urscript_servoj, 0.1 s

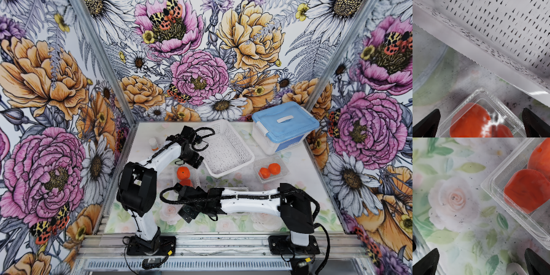R joints 75 112 81 -29 10 17, 152 150 92, 30 42 -85, 82 -57 1, 94. L joints -21 103 78 -46 4 11, 373 146 108, 27 -18 -95, -55 -84 0, 94. Camera -120 74 891, 64 0 -77, 0 -100 0
servoj([1.3128, 1.9521, 1.4163, -0.5141, 0.1759, 0.3005]) # right
rq_move(0) # right
servoj([-0.3599, 1.8062, 1.3626, -0.8098, 0.0767, 0.1948]) # left
rq_move(0) # left

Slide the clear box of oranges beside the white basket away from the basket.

servoj([1.2912, 1.9390, 1.4420, -0.5900, 0.1396, 0.2281]) # right
servoj([-0.3660, 1.8295, 1.2371, -0.6654, 0.0725, 0.2011]) # left
